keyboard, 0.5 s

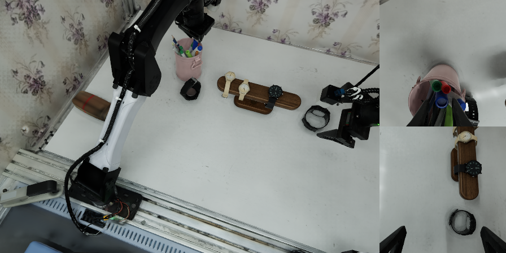R 336 551 342, -46 79 39, 33 -26 91, 94. L 16 565 649, 8 96 27, 78 11 -62, 30. Camera 714, -1 87 50, 100 1 0

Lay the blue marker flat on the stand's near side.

L> a2 f14 x1
